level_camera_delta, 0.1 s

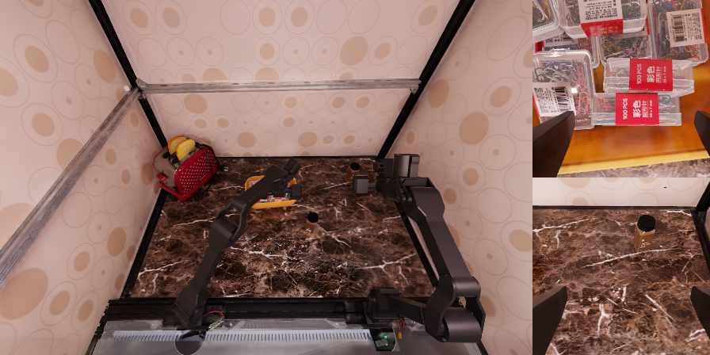R 363 591 477, 1 65 76, 100 -1 -1, 86. L 47 801 563, 0 94 34, 100 1 -1, 81. Camera 876, 0 77 64, 100 1 0

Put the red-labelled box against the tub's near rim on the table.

R500500500500500500500 L501512501498500500501
